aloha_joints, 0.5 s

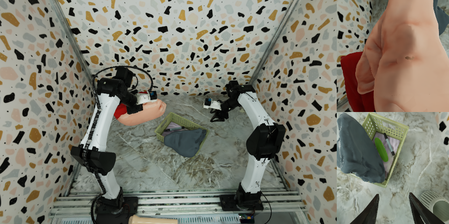R joints 3 115 113 -80 -29 -74, 406 -203 188, 10 49 -87, 98 -19 1, 60. L joints -12 104 127 -87 15 66, 370 179 313, 36 -35 -86, -93 -20 -30, 4. Camera -125 62 875, 64 -2 -77, -2 -100 0
[-0.217, 1.811, 2.220, -1.521, 0.262, 1.148, 0.05, 0.045, 2.015, 1.980, -1.395, -0.503, -1.295, 0.64]

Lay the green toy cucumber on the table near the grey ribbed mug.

[-0.023, 1.772, 2.162, -1.542, 0.292, 1.255, 0.00, 0.179, 2.153, 2.170, -1.462, -0.451, -1.348, 0.63]
